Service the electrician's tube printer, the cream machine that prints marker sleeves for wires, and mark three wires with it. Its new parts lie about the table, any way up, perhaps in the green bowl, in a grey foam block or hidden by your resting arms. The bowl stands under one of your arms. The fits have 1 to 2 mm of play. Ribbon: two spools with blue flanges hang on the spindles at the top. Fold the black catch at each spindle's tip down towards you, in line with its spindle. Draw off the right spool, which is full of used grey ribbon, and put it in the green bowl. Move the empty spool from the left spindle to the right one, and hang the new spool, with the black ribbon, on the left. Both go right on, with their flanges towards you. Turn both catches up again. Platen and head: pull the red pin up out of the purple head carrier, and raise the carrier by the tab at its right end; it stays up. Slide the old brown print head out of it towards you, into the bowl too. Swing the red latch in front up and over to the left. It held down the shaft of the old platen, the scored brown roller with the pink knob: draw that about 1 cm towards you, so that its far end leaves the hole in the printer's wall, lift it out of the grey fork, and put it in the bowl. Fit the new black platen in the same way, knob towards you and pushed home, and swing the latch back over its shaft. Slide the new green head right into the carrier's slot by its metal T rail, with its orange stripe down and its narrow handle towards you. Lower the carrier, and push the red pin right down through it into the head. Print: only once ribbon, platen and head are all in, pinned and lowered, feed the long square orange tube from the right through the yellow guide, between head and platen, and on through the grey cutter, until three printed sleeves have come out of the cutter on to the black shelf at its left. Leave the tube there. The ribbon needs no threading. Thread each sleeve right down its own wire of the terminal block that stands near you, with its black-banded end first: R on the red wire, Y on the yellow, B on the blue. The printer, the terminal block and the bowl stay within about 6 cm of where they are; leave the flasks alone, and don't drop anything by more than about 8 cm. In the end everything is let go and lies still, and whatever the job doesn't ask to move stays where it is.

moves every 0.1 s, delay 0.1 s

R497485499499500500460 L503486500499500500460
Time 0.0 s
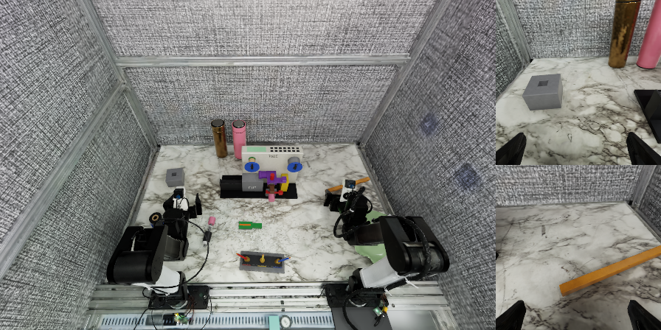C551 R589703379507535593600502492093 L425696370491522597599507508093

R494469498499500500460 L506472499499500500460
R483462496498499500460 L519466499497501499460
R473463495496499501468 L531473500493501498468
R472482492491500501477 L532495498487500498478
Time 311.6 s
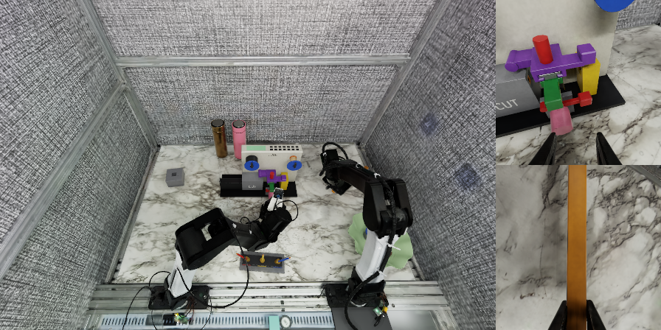C551 R595711387543586528558497419016 L521702367523535591596505473037

R497494505504474503490 L514494495503507494500
R497493506504471503490 L510486500503503494500
R496493508504470503490 L508487500503502495500
R495493509504469504490 L505489500503501496500
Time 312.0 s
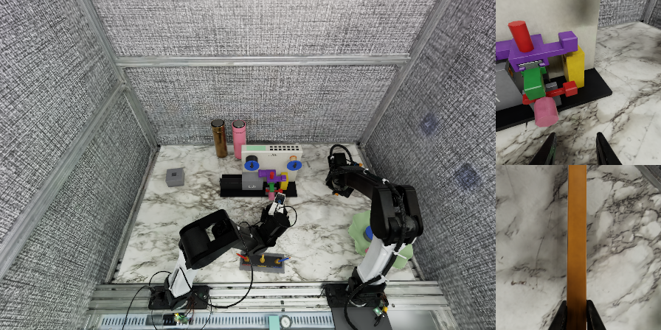C551 R597710385536586535574496433016 L524704364530534589594504467037

R494493508504468503490 L505490500502501497500
R493493508504467503490 L504492500502501497500
R493492508505466503490 L503494499
R492492509505466503490 L503495499
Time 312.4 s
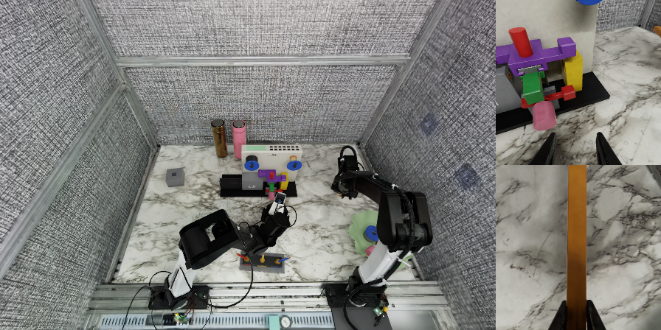C551 R599710384525587542589496454016 L525703364531532589594502466037

R492492508505466504490 L501497499
R491492508505466504490
R490492507505466504490
R490492507506466503490
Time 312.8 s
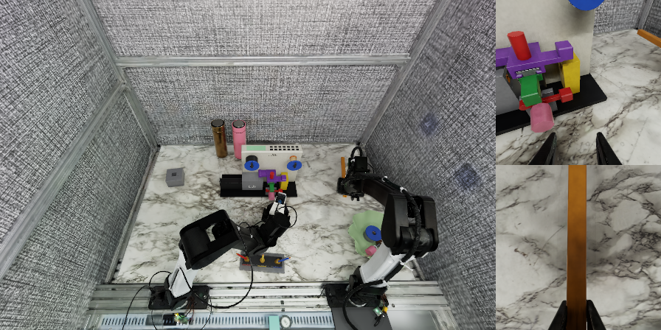C551 R600709384513588545598497480016 L525702364532531589594501466037

R489492506506465504490
R489491506506465504490
R489491505505465504490
R488490506505465504490
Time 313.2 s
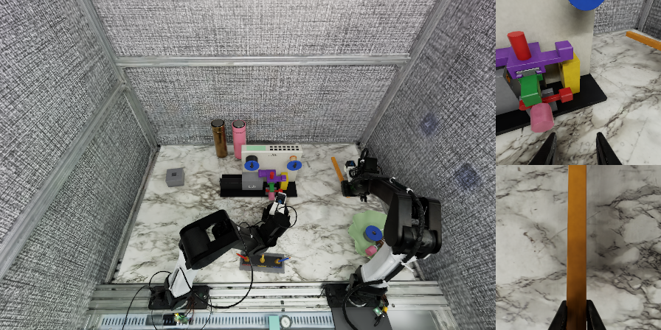C551 R601709383499589546600497507016 L525702364532531589594501466037

R488490507505465505490
R488495506504465505490
R488500504503465506490
R487501502502465506490
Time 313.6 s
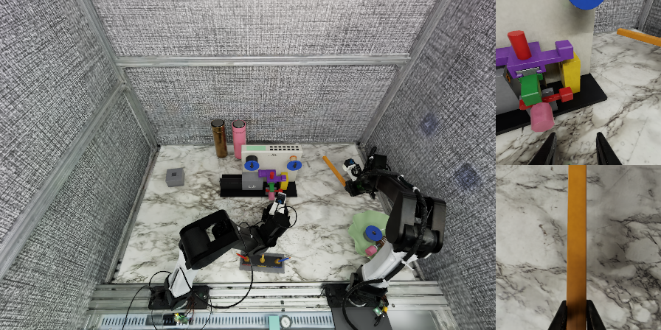C551 R603706384487588545594496535016 L525702364532531589594501466037

R487500501502465507490
R487498501502466507490
R487499500502466507490
R486500498502466508490
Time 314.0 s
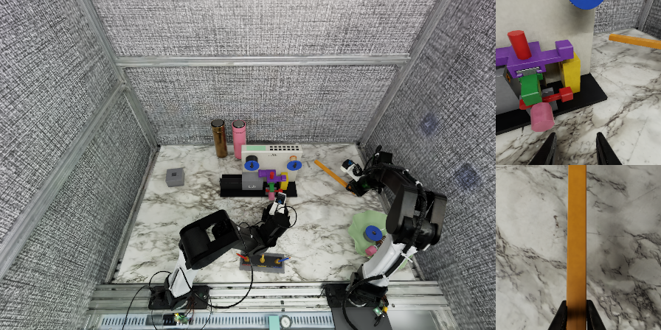C551 R604706385476589539580496560016 L525702364532531589594501466037

R486500497501467508490
R486500497501467509490
R486500497501468509490
R486500496500468510490
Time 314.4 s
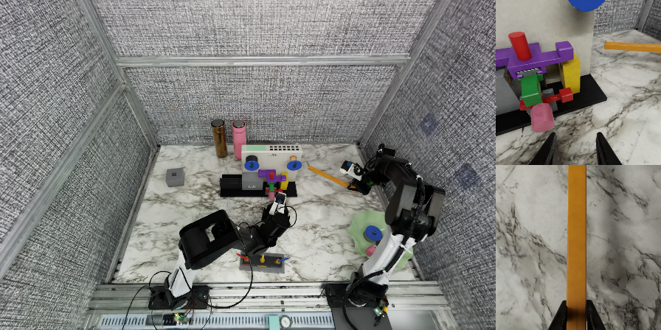C551 R605706386467590529559496580016 L525702364532531589594501466037

R486500494499468510490
R487500493499469510490
R487501491498469511490
R486501491498470511490
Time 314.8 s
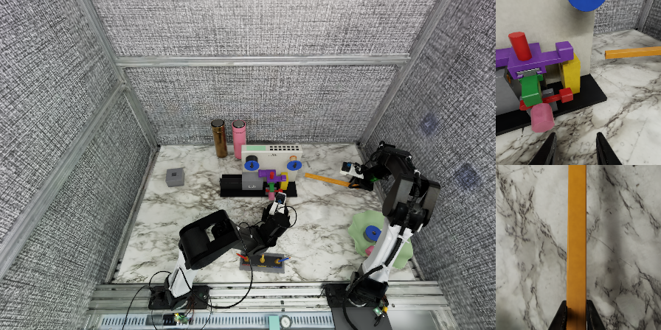C551 R606706388461591518533496594016 L525702364532531589594501466037

R486501492497470511490
R480501497496477511490
R474500502495483512490
R470501507495491511490
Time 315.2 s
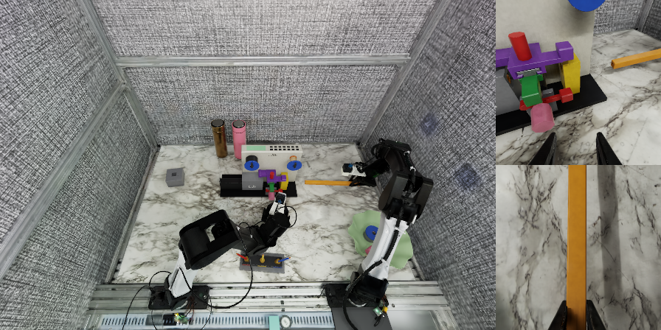C551 R606705390457590507508496600016 L525702364532531589594501466037

R467502510495495510490
R470503508495498510490
R472504505496500510490
R475504501496501510490
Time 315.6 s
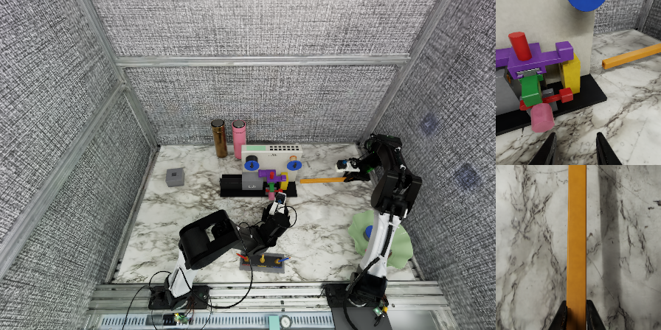C551 R601705395457590504500496600016 L525702364532531589594501466037

R475504499496502510490
R478504499496502510490
R478504498497501510490
R478504498497501510490
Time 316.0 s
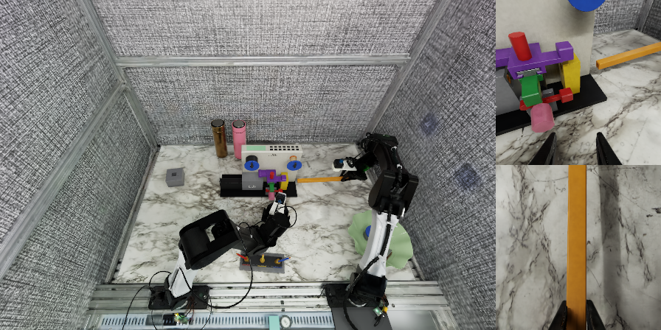C551 R598705396457590503500497600016 L525702364532531589594501466037

R477504497497501510490
R476503497497501510490
R476501497498501509490
R480499498499501509490
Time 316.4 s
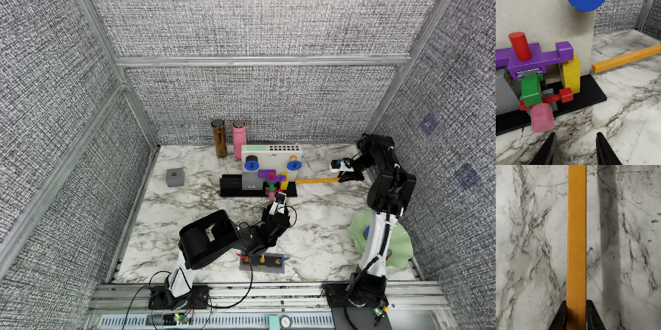C551 R595707395456590501499499600016 L525702364532531589594501466037

R483497499499502509490
R486493500500502509490
R486493499500502509490
R486493499500501509490
